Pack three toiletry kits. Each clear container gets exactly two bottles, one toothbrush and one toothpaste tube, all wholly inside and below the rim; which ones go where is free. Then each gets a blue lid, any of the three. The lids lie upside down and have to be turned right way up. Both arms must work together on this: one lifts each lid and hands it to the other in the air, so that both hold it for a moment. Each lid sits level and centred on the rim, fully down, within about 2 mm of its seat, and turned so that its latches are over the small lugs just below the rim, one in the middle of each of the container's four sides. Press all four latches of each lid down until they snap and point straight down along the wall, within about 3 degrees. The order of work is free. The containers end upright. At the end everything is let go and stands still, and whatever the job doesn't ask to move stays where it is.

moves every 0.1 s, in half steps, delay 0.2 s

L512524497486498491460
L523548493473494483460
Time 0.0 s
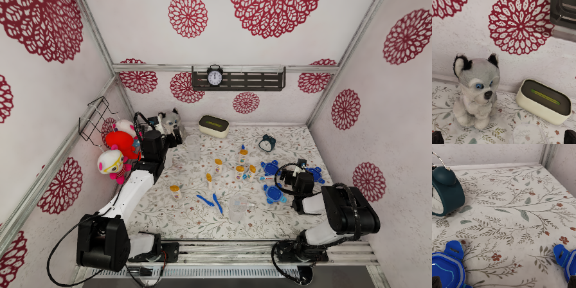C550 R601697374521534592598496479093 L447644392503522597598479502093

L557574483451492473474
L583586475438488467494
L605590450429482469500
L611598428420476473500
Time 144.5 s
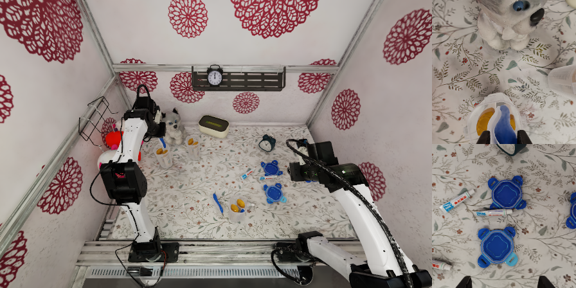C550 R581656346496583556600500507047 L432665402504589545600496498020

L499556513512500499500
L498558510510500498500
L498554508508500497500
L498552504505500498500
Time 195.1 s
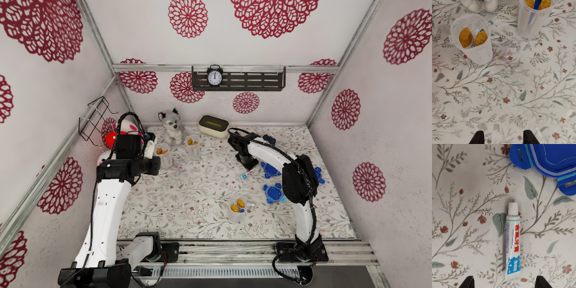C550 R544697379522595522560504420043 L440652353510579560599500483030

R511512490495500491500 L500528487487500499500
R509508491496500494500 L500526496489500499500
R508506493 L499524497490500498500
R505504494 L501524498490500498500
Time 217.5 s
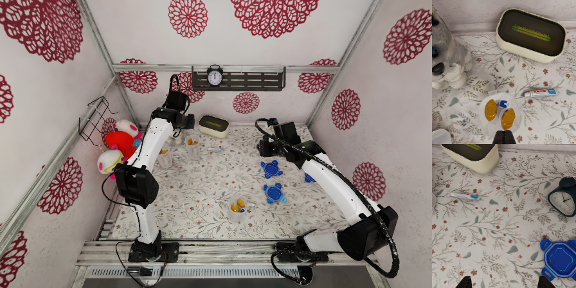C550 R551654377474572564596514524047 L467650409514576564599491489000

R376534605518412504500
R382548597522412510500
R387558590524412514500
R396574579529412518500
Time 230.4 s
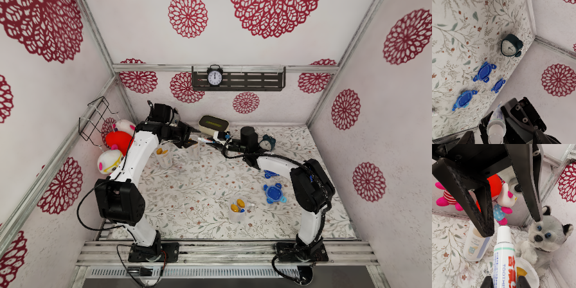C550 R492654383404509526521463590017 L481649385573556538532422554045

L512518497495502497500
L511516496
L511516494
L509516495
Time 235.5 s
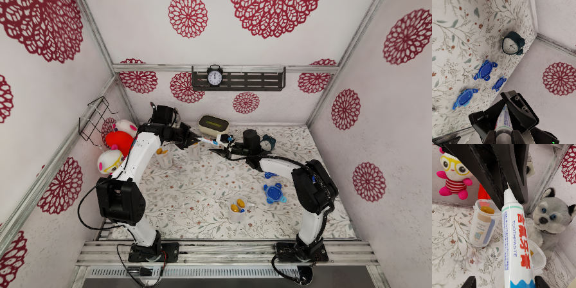C550 R499661382406516530524470592040 L482651384574556537532423555012

R692504453422584477500 L463520547526512563500
R701526433419590475500 L451530563530522587500
R704538423420592473500 L440542567529528607500
R702548405422592472500 L432550565524536618500
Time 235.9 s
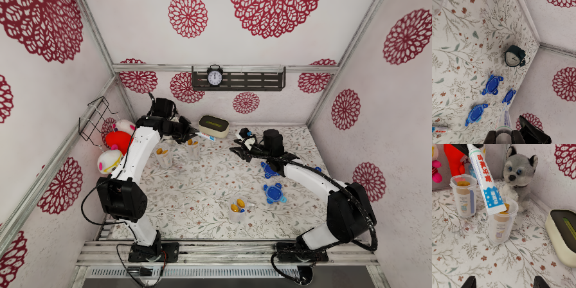C550 R524655378422535553553491584040 L479645389564563544548423541012

R699552392425592471500 L425556556517540623500
R692544378430590471500 L427564543507540616500
R686530373435588469500 L430568536499538610500
R660508381448578474500 L445572527493530590500
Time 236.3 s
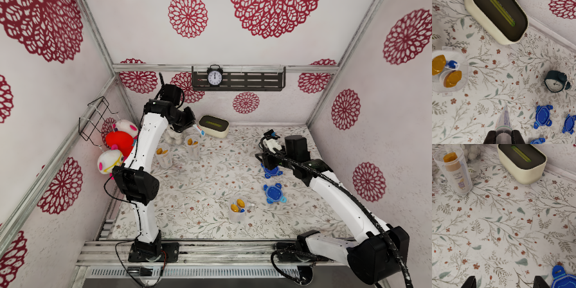C550 R553658366455562565585506553040 L474643402535578552586451516012

R634496388458566476500 L459574525491524571500
R593492415472546485500 L472574513489516548500
R563488441483532490500 L482568514490510531500
R533484467494518495500 L489562508490504517500
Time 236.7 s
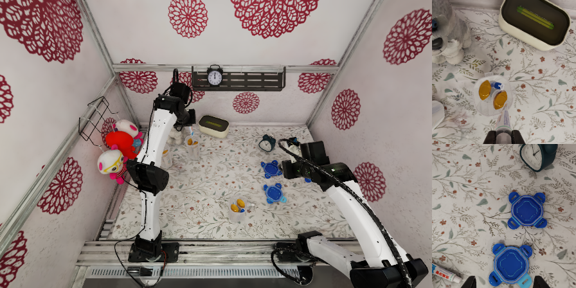C550 R575659351487580558598503518040 L468648406510585551599488501012

R516480485501510498500 L494550504490500511500
R508478493504506500500 L496534505495498506500
R507476494506504501500 L497522505
R507478494506502501500 L497518505
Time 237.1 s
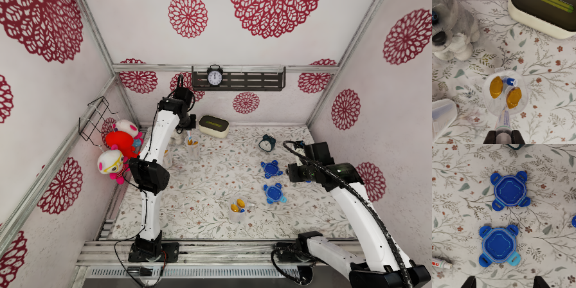C550 R580659347494584554600501509040 L467655406505588546600496498012

R505478494506502501500 L496516503
R505478494506502501500 L496516503
R504478495506502501500 L496516503
R504480495 L496506503
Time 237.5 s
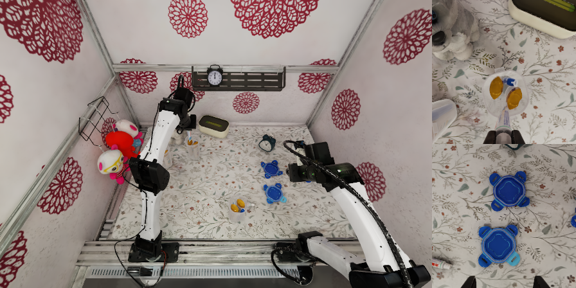C550 R580659347495584554600501509040 L467656407504589546600496498012

R504486497
R504496497
hold
hold
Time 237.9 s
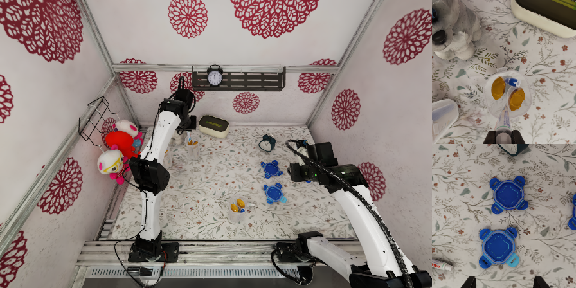C550 R580656346495582556600501508040 L467657407503589546600498498012

L500504500
L500504500
L501504498
hold
hold
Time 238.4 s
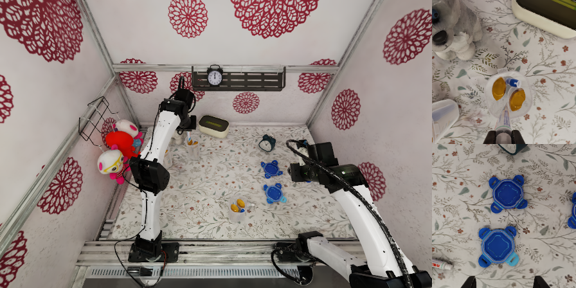C550 R581656346495583556600501508040 L466657407502589546600498499012

hold
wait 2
L502494505504506500500
L504490511509510500500
L502488510513512501500
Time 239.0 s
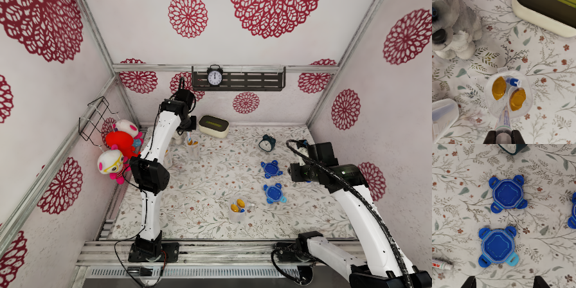C550 R581656346495583556600501508040 L467658407502589546600498499012

L501482507515516501500
L500482504515514501500
L502484505514512498500
L503496508511508496500
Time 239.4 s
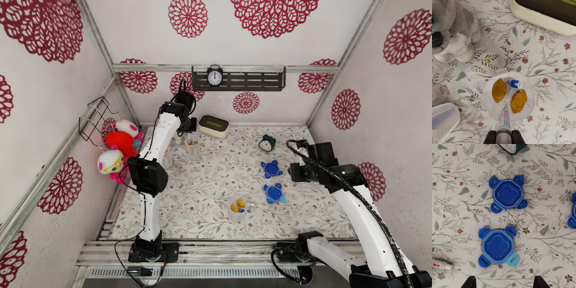C550 R581656346495583556600501508040 L467660407503588547600500495012

L504510511508504497500
L504522511506504496500
L504528511505502498500
L504532511
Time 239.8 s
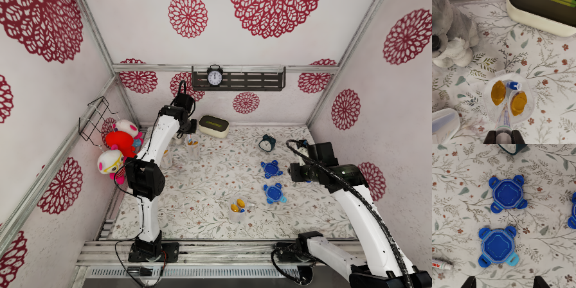C550 R581656346495583556600501508040 L467662407504587550600500491012

L506532511505502498500
L504538515503502499500
L507542519
L507550519500502500500
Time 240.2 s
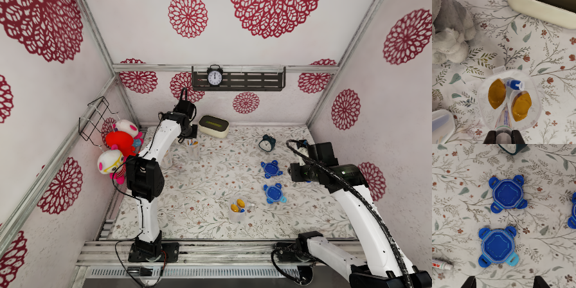C550 R581656346495583556600501508040 L467670407504588548600501491012

L506564516497502501500
L506566516495502502500
L507574514492502503500
L504570511489502504500
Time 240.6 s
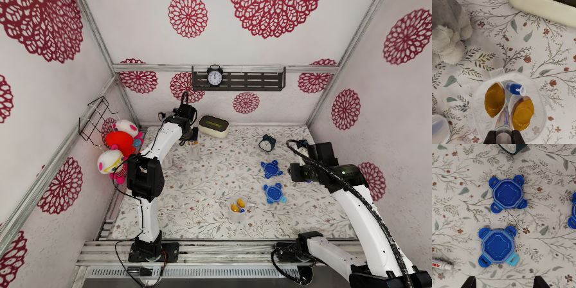C550 R581656346495583556600501508040 L467675408504587549600500491012

L503562504489502504500
L501546503492502503500
L499536502494502504500
L501530503495502502500
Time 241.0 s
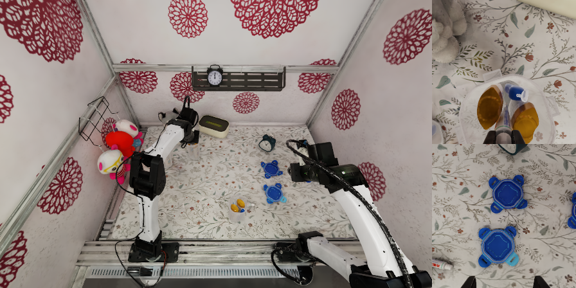C550 R581656346495583556600501508040 L468682409503588547600501491012

L501528503495502502500
L499530502495502502500
L502530501494502504500
L500526500495502502500
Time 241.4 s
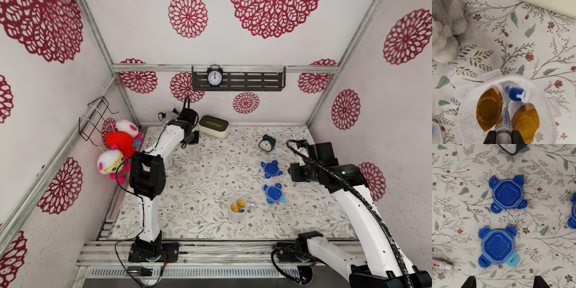C550 R581656346495583556600501508040 L468683409503588547600501491012

L500518500
L500506500
hold
hold
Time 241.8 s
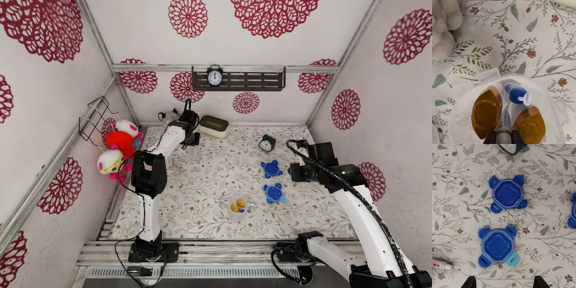C550 R581656346495583556600501508040 L468686409503590544600502490012

hold
L500498500500500500514
L500498500500500500509
R496498503502498501500 L498500499
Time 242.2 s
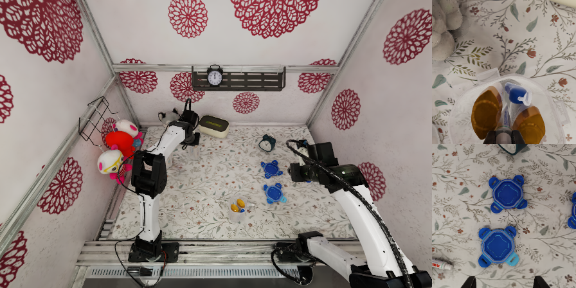C550 R581656346495583556600501508041 L468686409503590544599502490014

R493498506502496501500 L497500496497500501500
R476506513504478502500 L497496492495500502500
R459516521505462503500 L497492488493500501500
R425546529508430502500 L496474485492500503500
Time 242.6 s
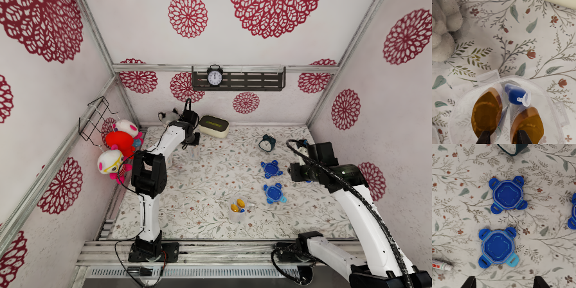C550 R581656347495582557600501508041 L468686410503589545599502490021

R400578530508402502500 L493458486493500501500
R379608518514378504500 L485436480
R364618507522362510500 L478424472496504498500
R365620476533356520500 L459412441499506497500
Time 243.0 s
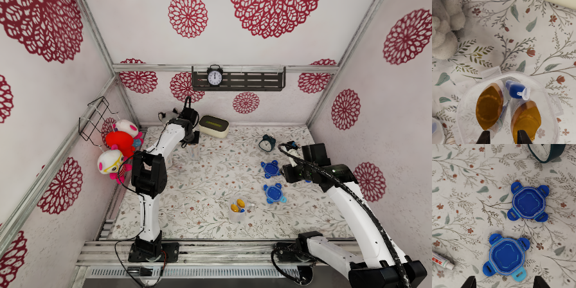C550 R572665350479582553593501536041 L468682409502590543599502490021

R371616455542356528500 L439390418503508495500
R392600429541374535500 L419372385508508493500
R411582416539392538500 L414372363511508492500
R436554424529424533500 L421400339511510492500
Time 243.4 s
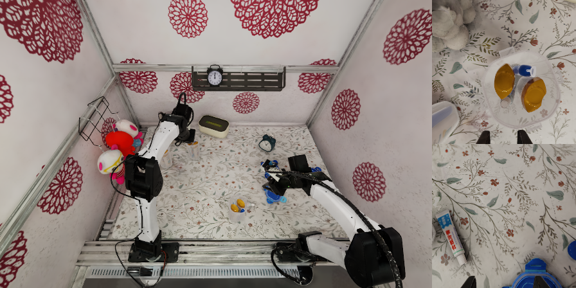C550 R557689346445578532554504584041 L462673402504591542599502488021

R455536435517448526500 L430426330508510493500
R472516456508470517500 L440454322508510493500
R480508466499482511500 L447468321510510493500
R485504471496488509500 L462490332509510495500
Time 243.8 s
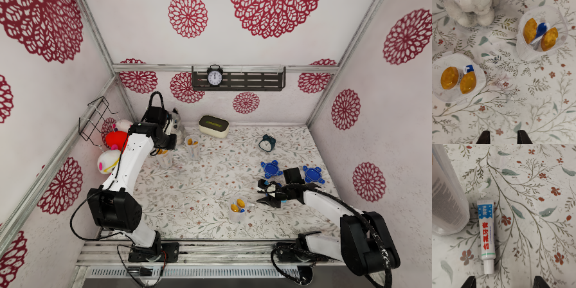C550 R551701337429569518525500597041 L449657381506588548599500487021

R487506472492490507500 L474502349509508495500
R488506470492490507500 L487510390506506496500
R488506470492490507500 L492516423504502497500
R488506470492490507500 L499510460
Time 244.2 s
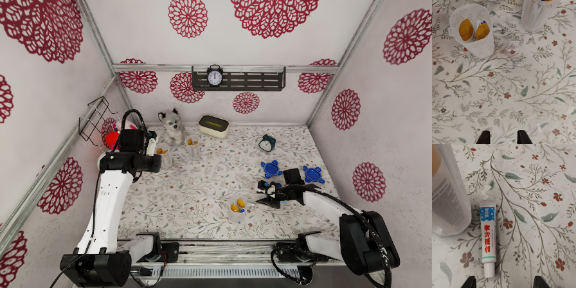C550 R550701337428567518522497598041 L439654352508584554599500485021

R488506470492490507500 L503508479
R490504473493492506500 L505500489
R493502481494494504500 L504500491
R497502488495498502500 L504500491
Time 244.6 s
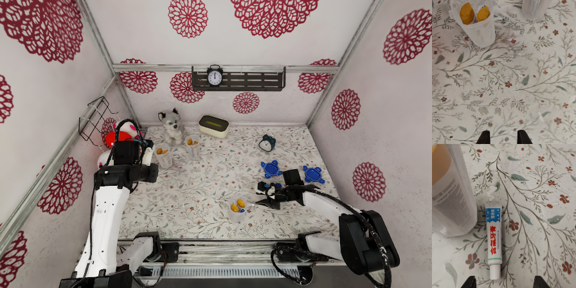C550 R549701335426566515519499598041 L438656346508583555599500485021

R499502493 L504500491
R500502496 L504500491
L503498493
L503498495
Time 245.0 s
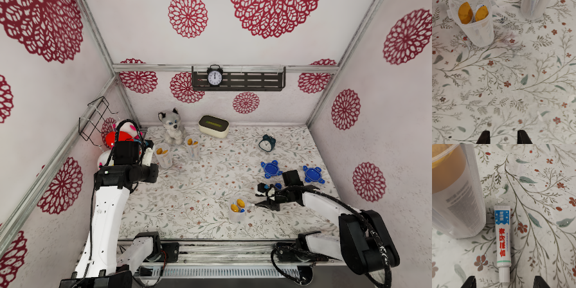C550 R548701333425565512517501599041 L438656346509583555599499485021

L501500498
hold
hold
hold
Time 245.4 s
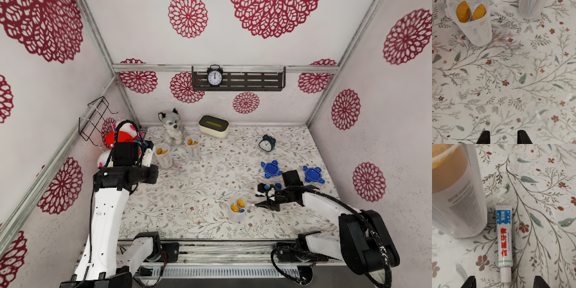C550 R548702333425565512517501599041 L439656345510583555599499484021

R497502512504502500500
R491504520508502502500
R481516526511502501500
R474526532511504501500
R470536530511502501500
R470540530511504501500
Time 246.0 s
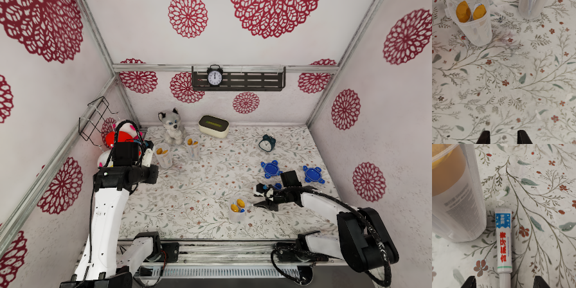C550 R546703333424564512516501599041 L439656345510583555599499484021

R476540527511504501500
R483538523509504500500
R490532522509504500500
R493528519507502499500
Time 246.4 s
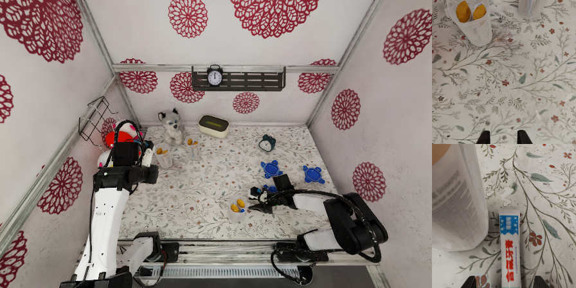C550 R542710333424564509514502599041 L439656345510583555599499484021

R498522514506502496500
R501516512504502495500
R501510512505504498500
R503508512504504497500
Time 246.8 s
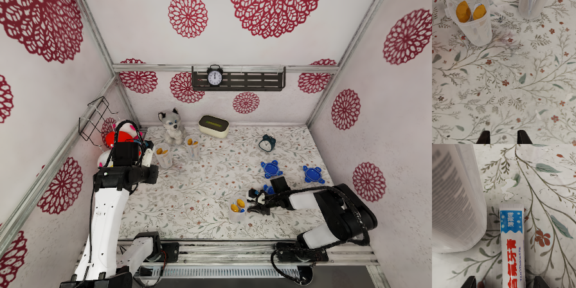C550 R541716333424564508514503599041 L439656345510583555599499484021

R503506512504504497500
R503502512505502498500
R502502514505502498500
R502502514505502498500
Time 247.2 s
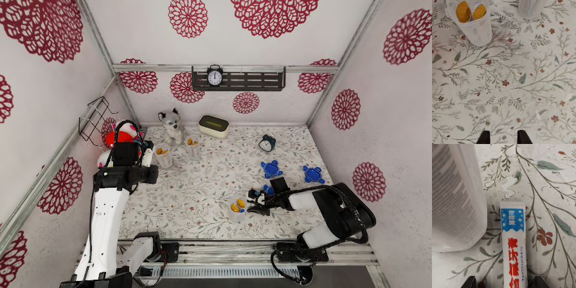C550 R541717332424564508514504599041 L439656345510583555599499484021

R503502512505502498500
R501500512
R500498509
R500500504
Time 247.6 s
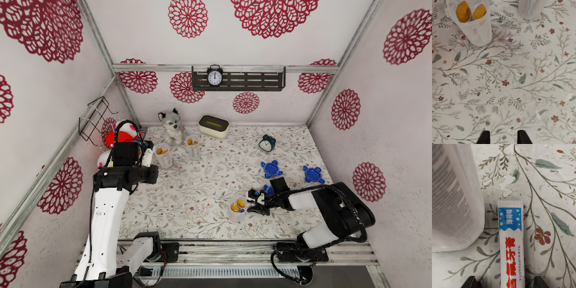C550 R541717333424565509514503599041 L439656345510583555599499484021

hold
hold
R500498500500500500495
R500500500498500499495
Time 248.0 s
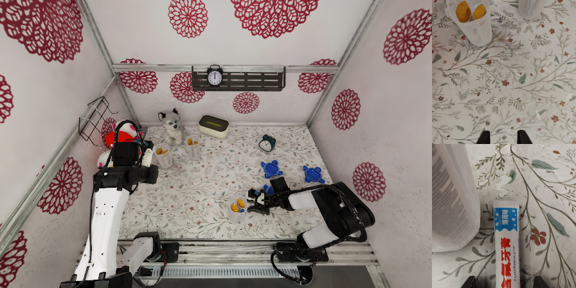C550 R541717334424565511515501599041 L439656345510583555599499484021

R500500500498500499492
R500498500500500500492
R500498500500500500492
R500500500498500499492
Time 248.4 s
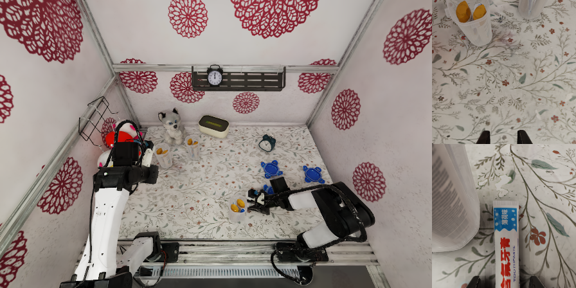C550 R541717334425565511515501599032 L439656345510583555599499484021

R500500500498500499492
R500500500500500500492
R500500500500500500492
R501500498500500500492
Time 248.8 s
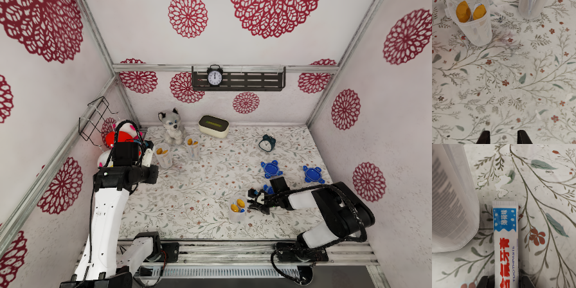C550 R541717334425565511515501599020 L439656345510583555599499484021

R501500498500500500492
R501500498500500500495
R501500498500500500506
hold
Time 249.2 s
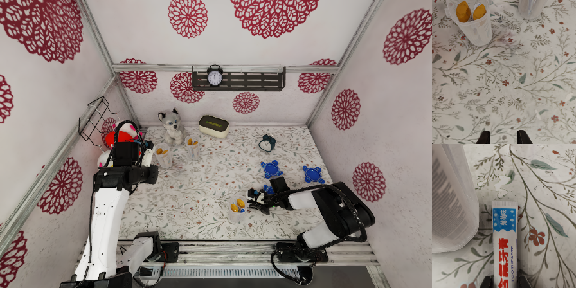C550 R541717334425565511515501599017 L439656345510583555599499484021

hold
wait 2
R503496493496500498500 L523492502495498478525
R506492487493502497500 L547484504491498458525
R503476493495500497500 L583452517480494424513
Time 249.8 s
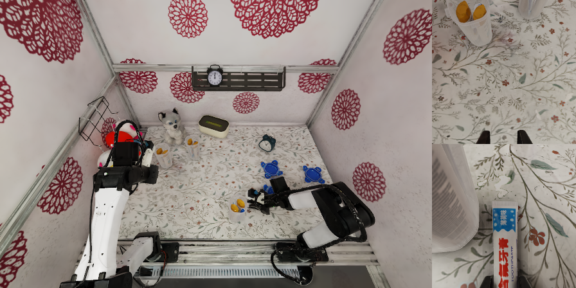C550 R541717334425565510515501599017 L439656345510583555599498484026

R500460500501500498500 L610420530472492400500
R494446517511500501500 L626388546459488381500
R489438528521498503500 L631374550448488370500
R487444533525498503500 L614382549438488374500
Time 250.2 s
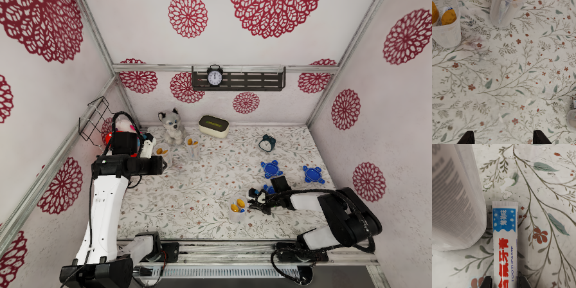C550 R541713333425566510515502599017 L448649350534580549594466490045

R485448537530498503500 L599390544434492381500
R483452536531498504500 L573422538438494402500
R479448539534496503500 L554448532443498420500
R476438546540496503500 L534470518457498446500
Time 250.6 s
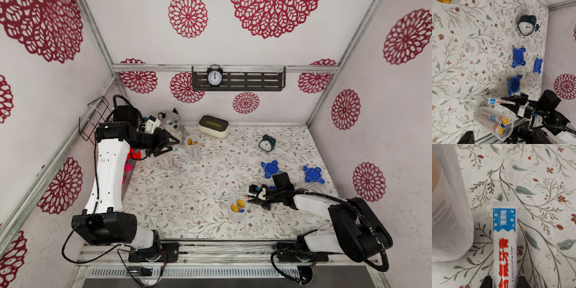C550 R540706337425564517516492598017 L462634363572561535561422510045

R475430552544496505500 L521478512470500464500
R470412563555498506500 L513482501483502479500
R466400572561500507500 L508484497492502485500
R451372590576500507500 L507488494494502489500
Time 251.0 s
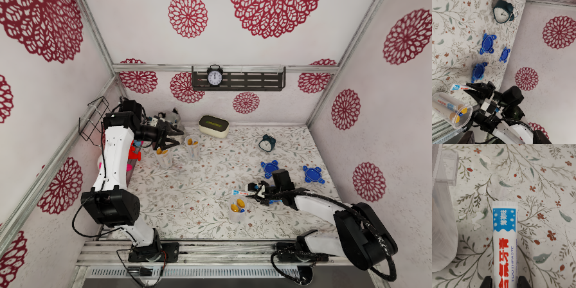C550 R538700341424560525514478596017 L466632368584548526542413528045

R443350603587504508500 L507490494495502491500
R423332616597508510500 L507490494495502491500
R411324624600512512500 L507490494497502492500
R393328620599516515500 L507490494497502492500
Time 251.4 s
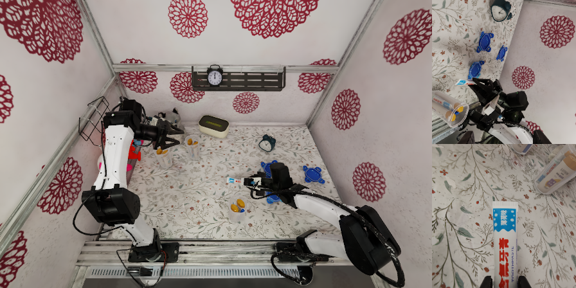C550 R531685351423548541513449585017 L466632369584547525540413529045

R386330612599522520500 L504492495497502492500
R382328582593524528500 L504494495498502495500
R387324557588524535500 L501496498
R408332527574522539500
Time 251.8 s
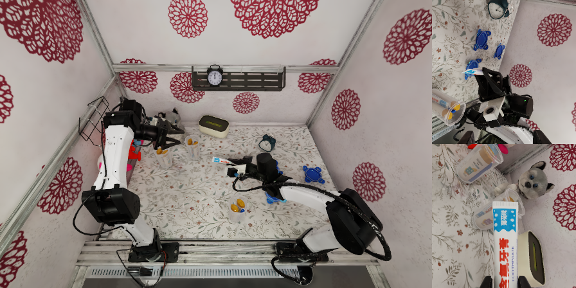C550 R513667366422525558517419557017 L467631368586545525538412529045

R425344509563518541500
R453382500542512533500
R470414497528508524500
R488442501518506517500
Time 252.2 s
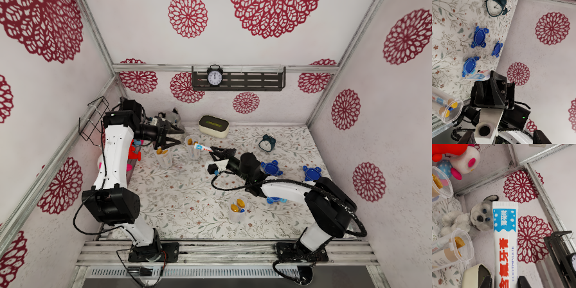C550 R495651369423497564529409529017 L467630368586544524537412530045

R495456502514506513500
R497464505510504511500
R496466503510504511500
R496466503510502511500
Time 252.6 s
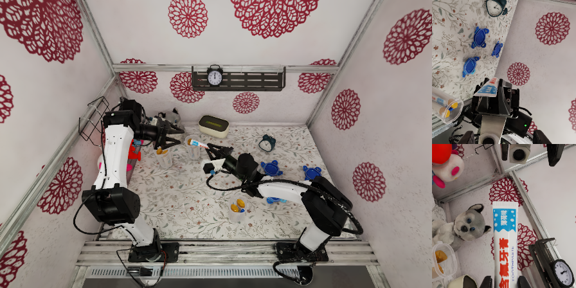C550 R493646368425490565533409524017 L467630368586544524537412530045

R496466503510502511500
R497470501509502509500
R500478500506502507500
R500488500
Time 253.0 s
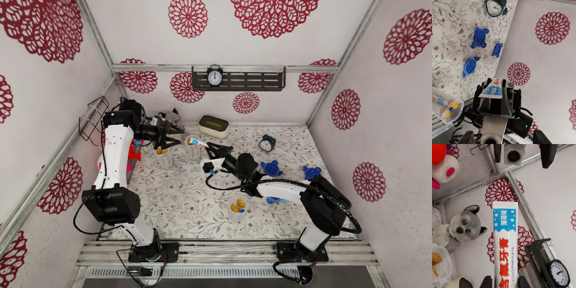C550 R492644369425486565535409521017 L467630368586544524537412529045

hold
hold
R500504500
R500504500
